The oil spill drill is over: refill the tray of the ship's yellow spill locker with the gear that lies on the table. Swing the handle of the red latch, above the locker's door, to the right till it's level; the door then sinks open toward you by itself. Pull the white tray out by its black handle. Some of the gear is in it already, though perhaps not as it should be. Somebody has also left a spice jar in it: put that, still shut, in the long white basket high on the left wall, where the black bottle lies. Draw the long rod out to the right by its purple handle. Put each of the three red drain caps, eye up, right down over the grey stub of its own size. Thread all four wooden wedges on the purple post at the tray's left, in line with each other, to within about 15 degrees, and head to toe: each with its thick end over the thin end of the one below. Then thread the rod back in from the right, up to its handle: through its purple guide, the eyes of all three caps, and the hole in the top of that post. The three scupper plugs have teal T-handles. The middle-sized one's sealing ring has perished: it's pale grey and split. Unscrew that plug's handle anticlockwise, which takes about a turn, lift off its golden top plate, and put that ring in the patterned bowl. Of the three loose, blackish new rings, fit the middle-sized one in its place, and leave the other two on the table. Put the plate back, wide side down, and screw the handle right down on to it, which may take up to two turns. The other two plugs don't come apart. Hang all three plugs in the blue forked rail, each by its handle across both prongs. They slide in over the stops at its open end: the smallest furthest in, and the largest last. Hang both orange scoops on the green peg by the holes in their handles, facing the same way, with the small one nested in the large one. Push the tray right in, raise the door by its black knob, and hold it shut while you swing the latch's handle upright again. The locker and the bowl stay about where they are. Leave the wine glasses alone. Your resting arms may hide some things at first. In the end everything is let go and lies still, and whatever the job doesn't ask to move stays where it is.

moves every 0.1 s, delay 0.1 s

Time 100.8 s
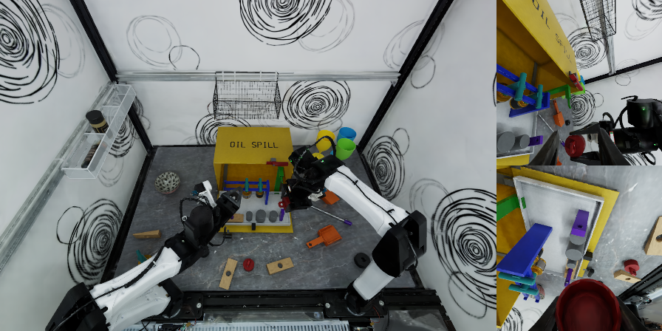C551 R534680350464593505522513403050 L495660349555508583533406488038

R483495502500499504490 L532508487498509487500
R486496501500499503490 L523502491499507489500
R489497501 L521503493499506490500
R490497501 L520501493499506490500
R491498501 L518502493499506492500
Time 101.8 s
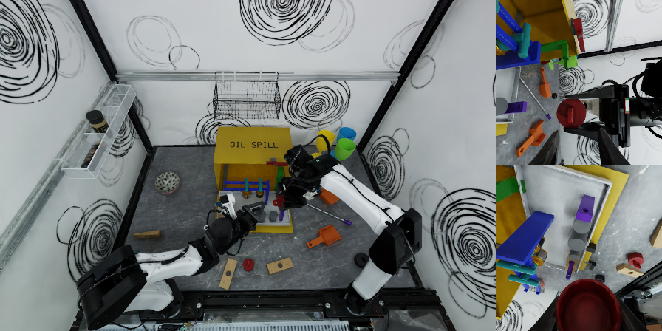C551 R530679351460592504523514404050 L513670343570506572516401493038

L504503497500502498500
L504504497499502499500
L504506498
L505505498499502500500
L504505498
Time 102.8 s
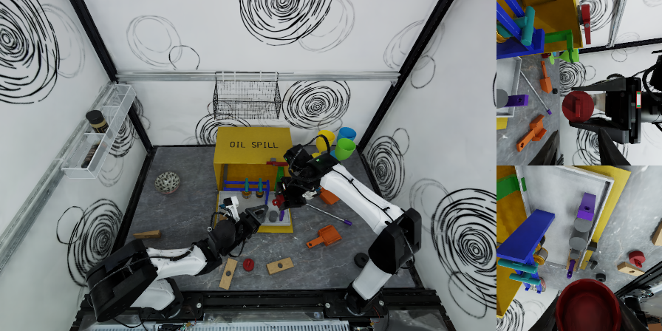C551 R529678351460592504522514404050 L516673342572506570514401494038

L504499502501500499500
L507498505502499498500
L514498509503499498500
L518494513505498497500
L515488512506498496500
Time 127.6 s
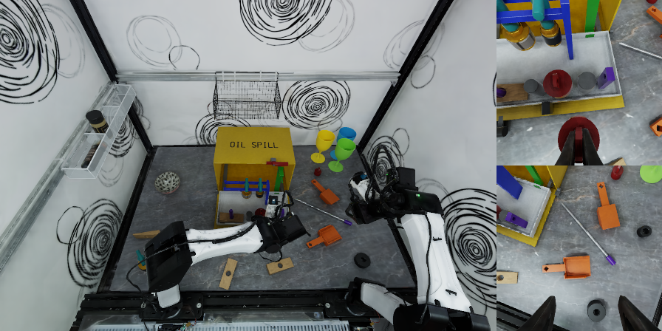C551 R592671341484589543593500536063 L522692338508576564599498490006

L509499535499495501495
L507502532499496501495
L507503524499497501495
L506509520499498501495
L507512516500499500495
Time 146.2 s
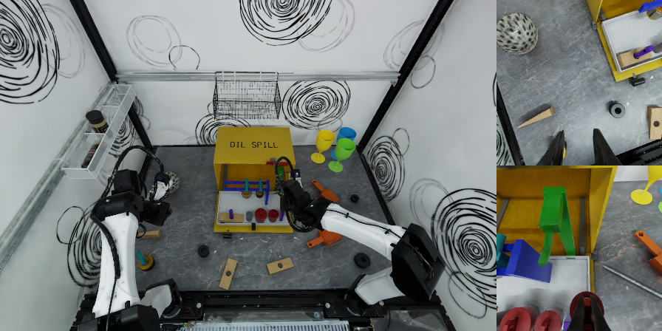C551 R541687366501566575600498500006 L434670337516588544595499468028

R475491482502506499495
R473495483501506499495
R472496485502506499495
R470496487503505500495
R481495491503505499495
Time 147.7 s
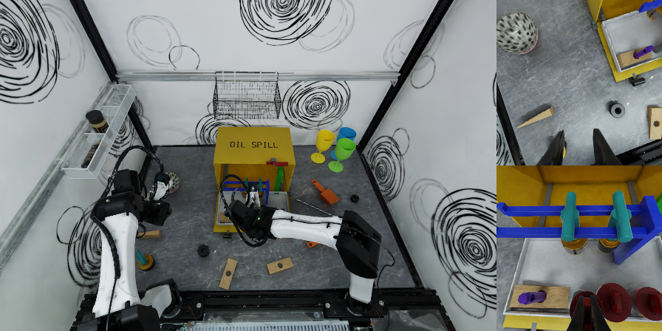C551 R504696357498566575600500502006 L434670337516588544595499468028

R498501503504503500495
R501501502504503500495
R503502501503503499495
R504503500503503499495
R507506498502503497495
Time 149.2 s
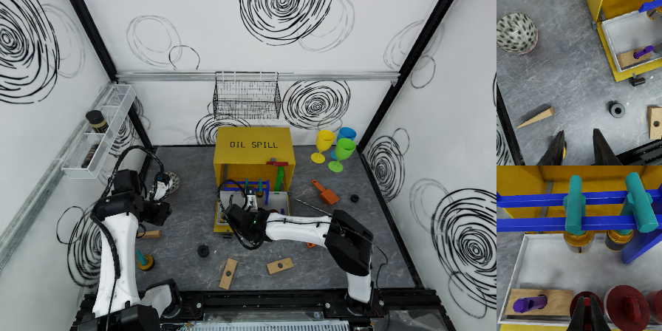C551 R503701358499564576600501501006 L434670337516588544595499468028

R505500499
R503499500
hold
hold
hold
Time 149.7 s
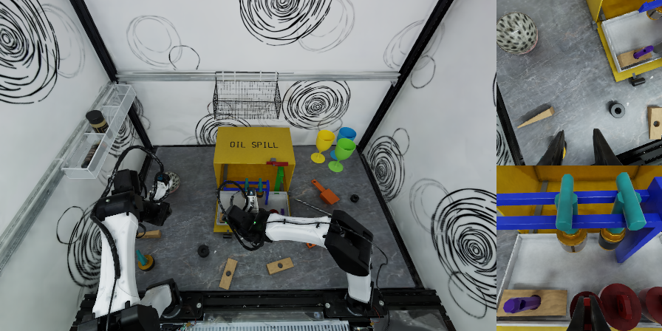C551 R505701357502564577600498499006 L434670337516588544595499468028

R498499501
R498498501
R498498501
R498498501
R498498501
R498498501
R498498501
R498499501
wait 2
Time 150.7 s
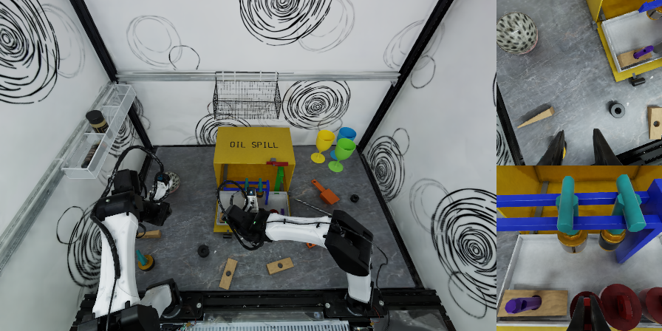C551 R504701357502564577600499499006 L434670337516588544595499468028

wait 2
R499502500
R499502499499499501495
R499505498
R498507497
R499508499
R501510500
R502510499
R503511497
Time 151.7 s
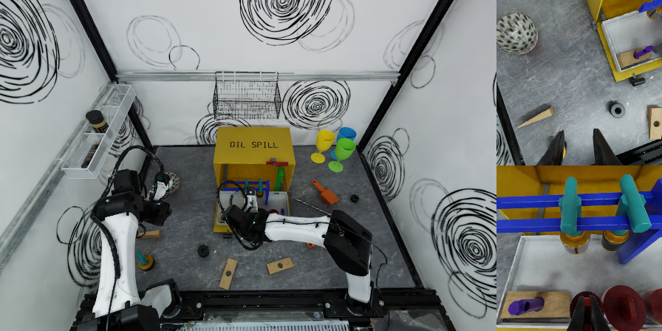C551 R503701358501563577600500499006 L434670337516588544595499468028

R502511495
R501512494
R503511497
R505511499
R505509499
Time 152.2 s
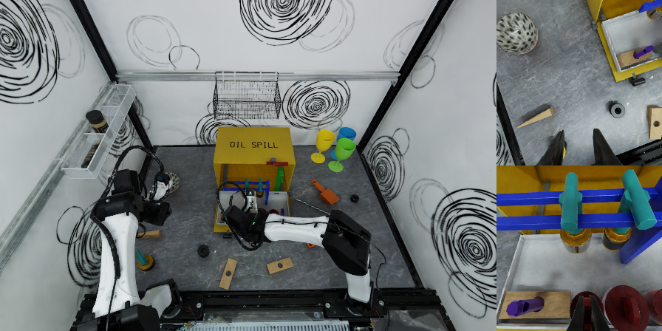C551 R503702358501563577600500499006 L434670337516588544595499468028

R504510497
R502510495
R500510496
R500511497
R501511499
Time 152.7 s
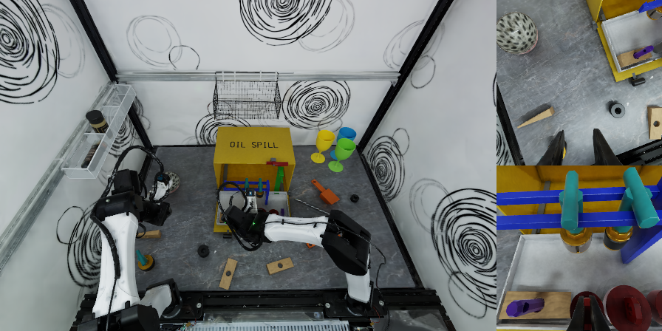C551 R503703358500563577600500499006 L434670337516588544595499468028

R502509502
R500509501
R499511500
R499511499
R500510499
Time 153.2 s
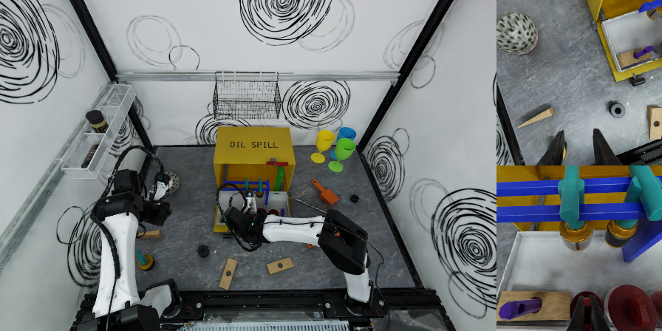C551 R503705358501564577600499499006 L434670337516588544595499468028

R500509499
R500508499
R500508499
R500507499
R500507499
R500507499
R500507499
R500506499
R500504499
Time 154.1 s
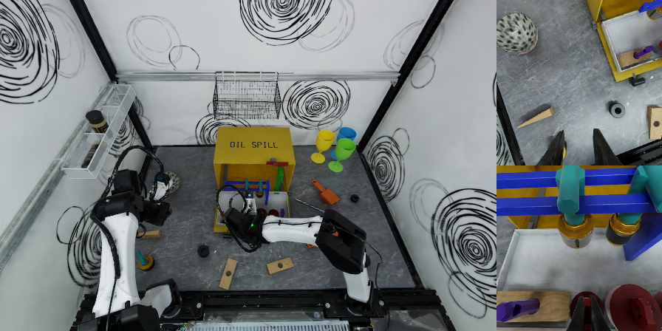C551 R503707358501564577600499499006 L434670337516588544595499468028

R500502499
hold
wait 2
R500501499499499500523 L505505496499498500500
R500501499499499500523 L509510491499497500500
R501500497499499500517 L517518484499495501509
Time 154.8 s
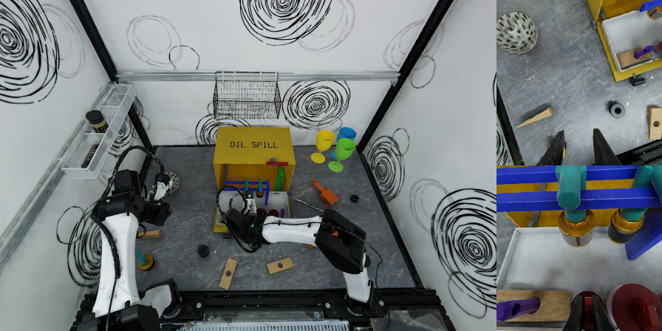C551 R502708358499564577600501500019 L434671337516589544595498468028

R505498494 L522520480500493501509
R506497493499501497500 L523519481500491501505
R509494488499502497500 L521519482500490501507
R511490483498502496500 L520520483500489501507
R512487478498502495500 L520522482500489501500
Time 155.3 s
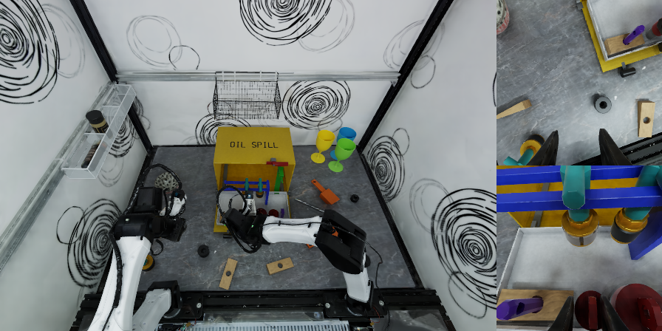C551 R502708357499564576600501501027 L445681328515590541595498469041

R511487482499502496500 L511513490501489501500
R514480484499500498500 L511513491501489500507
R518474486499498500500 L515514490502489500507
R520467485498496501500 L523520484501492499500
R527467487498495501500 L523519484501492499506
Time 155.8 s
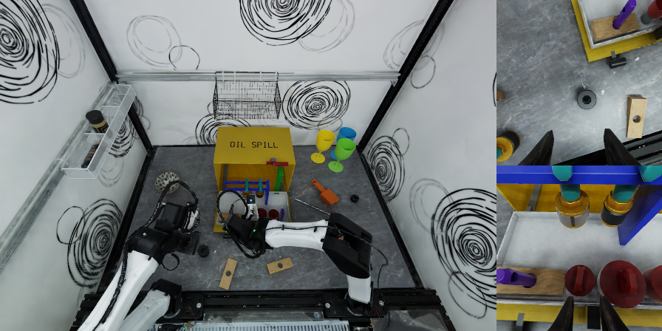C551 R506706351500568573600497503027 L455689320514591538596498472049

R536471490497494498500 L520517487502490498506
R545478492496494496500 L521516489502489498500
R536482496497495496500 L514511494503489498500
R536483496496495496500 L514510495503490498500
R537483494495494496500 L516512493502492499500
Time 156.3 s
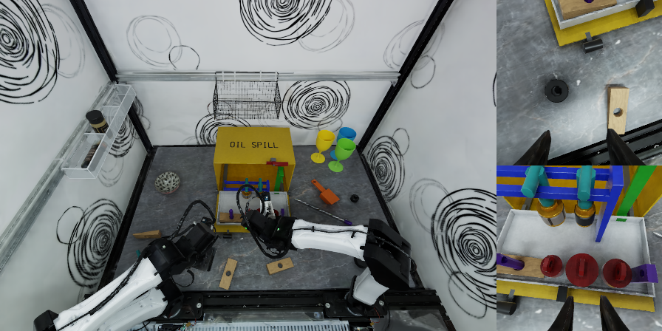C551 R518698347494572570599498510027 L466697312515592537596495471055

R546483492494493495500 L521516488501495500500
R538483494496495496500 L516513492501495500500
R537483492495494496500 L513511494502494499500
R538486491494493495500 L513510495502494499500
R547487489493492495500 L515512491502497499500
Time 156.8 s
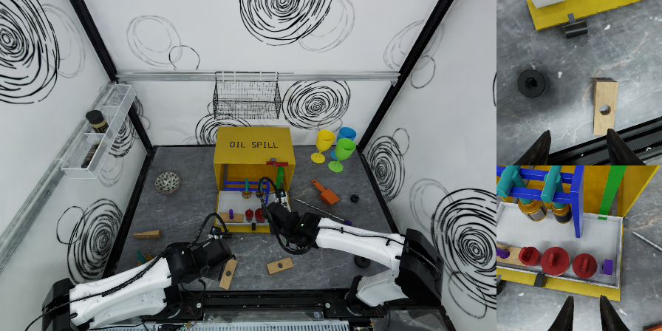C551 R531693345491576564599497517027 L474704306515593533596495472055

R538487491495493496500 L511509495502497500500
R536487489494492496500 L509509496502496500500
R537488488493491496500 L509508496502496501500
R544488487492491496500 L511509493502498501500
R534490487494492496500 L507507497503498501500
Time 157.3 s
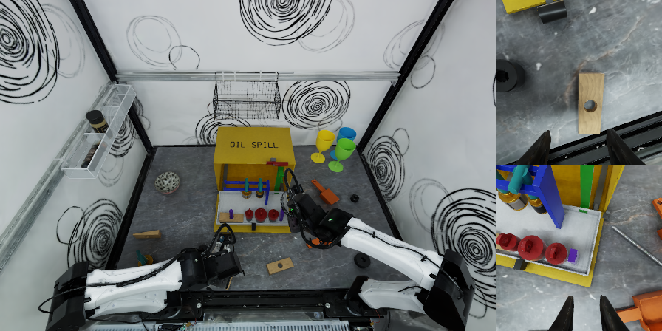C551 R544689344489580559597497523027 L479708302515594531596495471055

R532490486494491497500 L505506498503497501500
R535490486493490497500 L504506498503497501500
R542486486493490498500 L505508496503498502500
R529487487495491498500 L502506499503498502500
R525485488496490499500 L499504501503499502500
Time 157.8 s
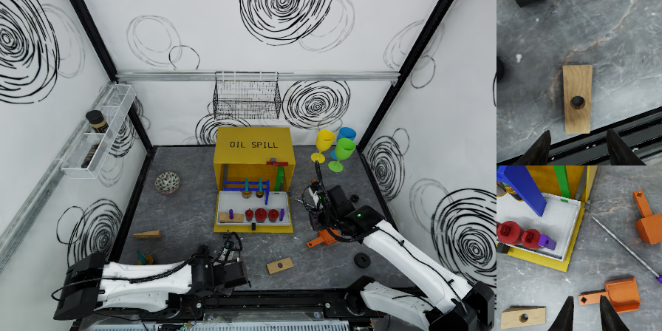C551 R562684342487585551596498528027 L483712297514595530595496470055

R527480491496491499500 L497502502503499503500
R532476494498493500500 L496502501503500504500
R534473494499493500500 L496502502503500504500
R532475491499491500500 L496500503504499502500
R523480491499492500500 L496499504504499502500
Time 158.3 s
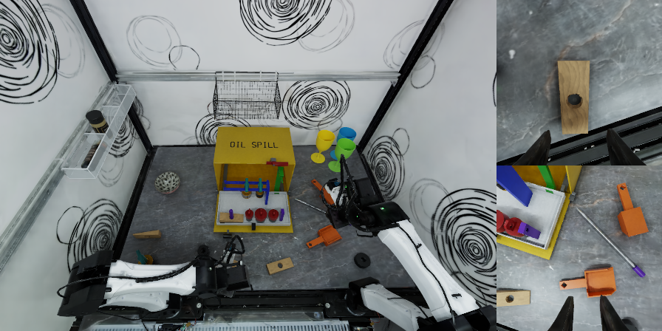C551 R576680342486588546595499531027 L484714296512595529595497470055

R518482491499491500500 L496499504504499502500
R515484491498492500500 L495499505504499502500
R515484493498494500500 L495499505504499502500
R514485494499495500500 L495499504503499502500
R510487494499495500500 L496500502
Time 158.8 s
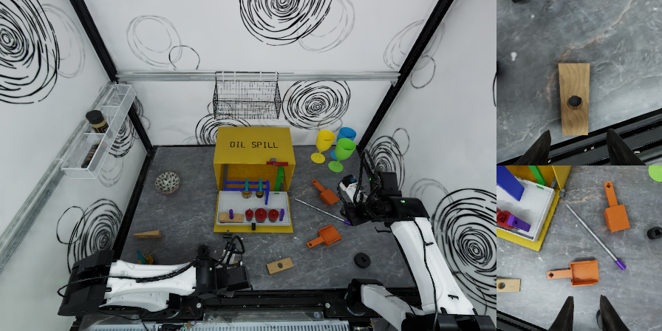C551 R586675341484589544594499535027 L484713297512594531595497470055

R509488494499496500500 L496500501
R506488495499497500500 L497500500
R505489495 L497500500
R504489496
R505489498501500501500
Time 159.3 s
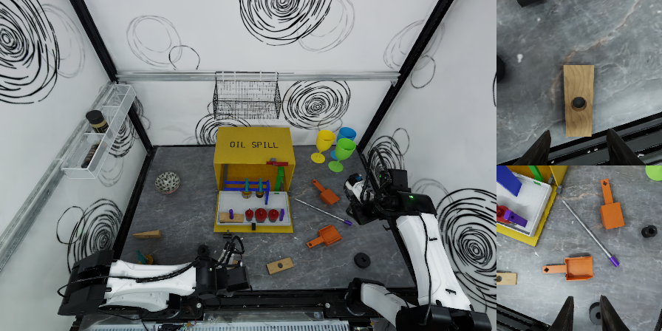C551 R590674341484589542593499537027 L483713298511594533596499470055

R505489499
R503489499
R501490498
R499491497
R499491496
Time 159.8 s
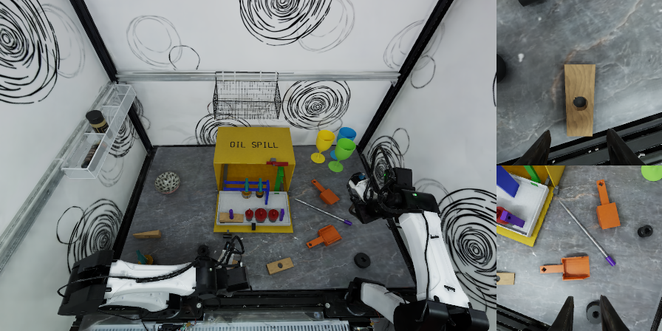C551 R592673342484589542593499536027 L482713298510594533596500470055

R498491496
R498491496
R499493497
R499495497
R499497498
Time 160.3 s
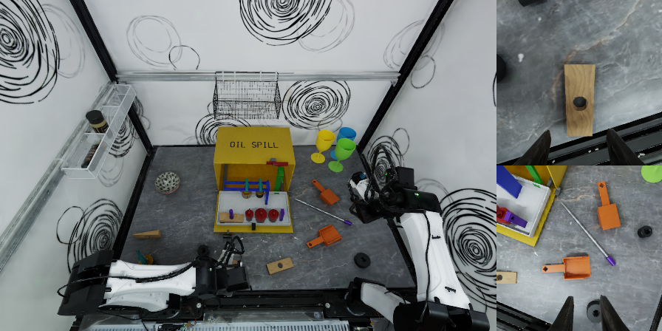C551 R592671341483589542593500537027 L483713298510594533596500470055

R499498499
R500498500
hold
hold
hold
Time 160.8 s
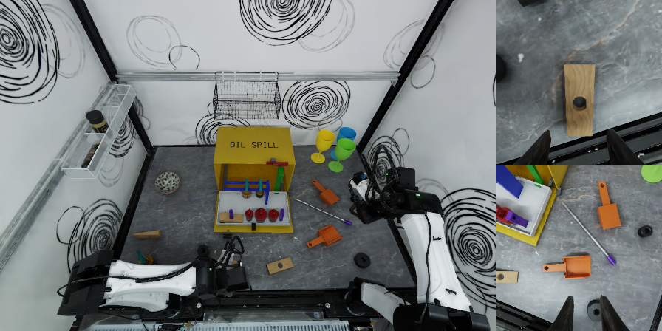C551 R592671341483589542593500537027 L482713298511594533596500470055

L503504501500501499500
L506507502500501498500
L510514505500501497500
L513516508500501496500
L513516507500501496500
L512513506500502496500
L511511505500502497500
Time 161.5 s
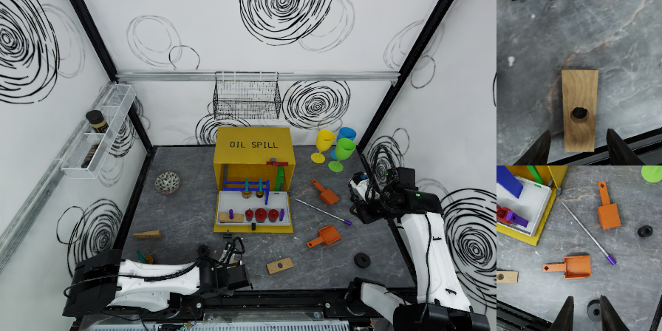C551 R592671341483589542593500537027 L483718299511594533596499471055

L508511505
L507510504
L506507502
L503506501499501500500
L501506501499500501500
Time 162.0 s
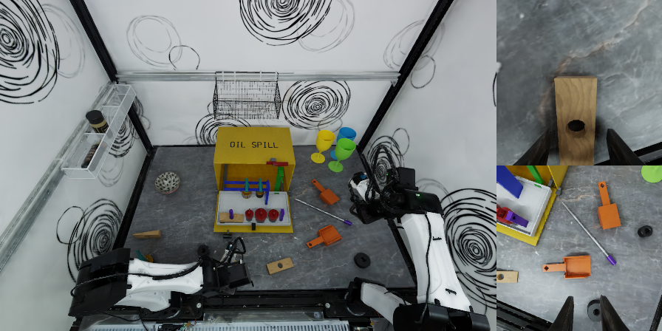C551 R592671341483589542593500537027 L485722301513594533595498470055

L498508501
L499506500
L500504500
L502502500
L502502500
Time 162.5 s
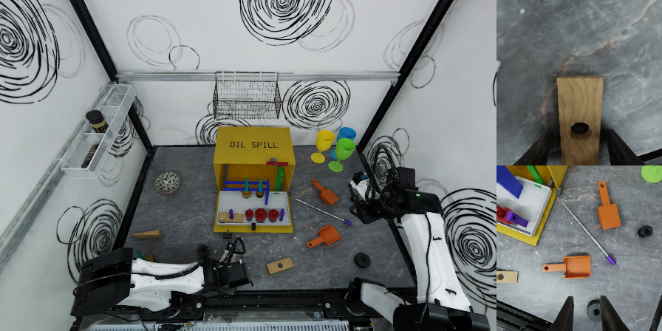C551 R592671341483589543593500537027 L484723301511594533595499470055

L502502500
L502502500
L501502500
hold
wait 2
L500500500499500501470
